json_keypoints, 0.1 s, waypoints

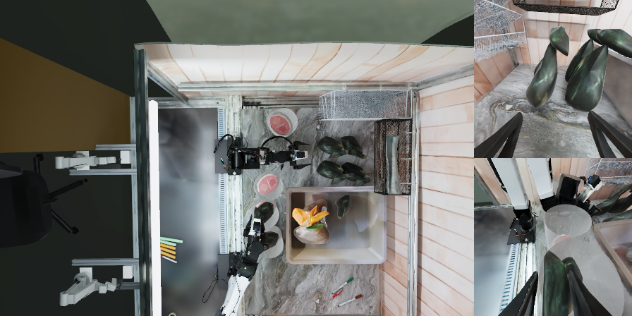R 104 15 214, 14 84 -52, 99 -17 -1, 43. L 372 310 105, 98 4 -20, 5 -100 4, 95. Camera 44 358 2020, -1 -3 -100, 100 -2 -1
{"right": {"points": [87.3, -86.6, 276.6, 72.6, 19.9, 214.6, 135.0, 9.4, 214.1]}, "left": {"points": [254.2, 305.3, 129.0, 374.6, 253.1, 107.5, 368.7, 367.6, 102.4]}}

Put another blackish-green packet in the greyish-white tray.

{"right": {"points": [89.9, -84.9, 276.4, 74.9, 21.3, 214.3, 136.5, 11.3, 213.6]}, "left": {"points": [254.3, 305.3, 129.2, 374.7, 253.1, 107.8, 368.8, 367.6, 102.7]}}
